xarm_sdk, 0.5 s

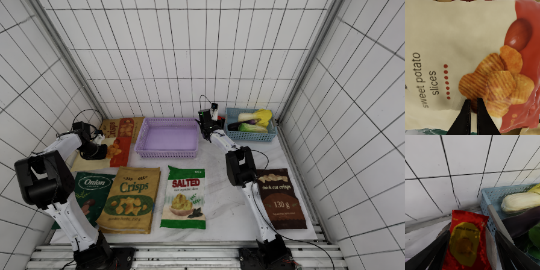R 670 -146 93, 84 -34 -42, -35 -94 7, 78. L 429 457 60, 27 4 -96, 11 -99 -1, 6. Camera -54 -65 801, 65 0 -76, 0 -100 0
right.set_servo_cartesian([669.7, -146.4, 92.6, 170.9, -64.9, -12.1])
right.set_gripper_position(714)
left.set_servo_cartesian([429.4, 457.0, 60.3, -179.4, -16.0, 5.9])
left.set_gripper_position(53)

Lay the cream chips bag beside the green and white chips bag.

right.set_servo_cartesian([673.6, -150.0, 85.3, 173.7, -63.1, -13.4])
right.set_gripper_position(612)
left.set_servo_cartesian([429.4, 457.1, 60.5, -179.3, -16.0, 5.9])
left.set_gripper_position(30)
